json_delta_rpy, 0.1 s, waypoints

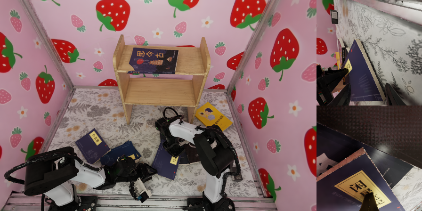R 230 -157 33, -13 -15 -98, -76 -62 20, 0. L 129 -40 39, 20 -81 -55, -22 51 -83, 52. Camera -120 -62 872, 64 0 -77, 1 -100 1

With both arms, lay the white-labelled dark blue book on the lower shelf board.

{"right": {"position": {"x": 15.8, "y": 18.2, "z": -2.0}, "rotation": {"roll": 5.8, "pitch": -3.5, "yaw": -0.4}}, "left": {"position": {"x": 22.0, "y": 4.8, "z": 22.1}, "rotation": {"roll": -8.7, "pitch": -6.9, "yaw": 5.2}, "grip": 0.63}}
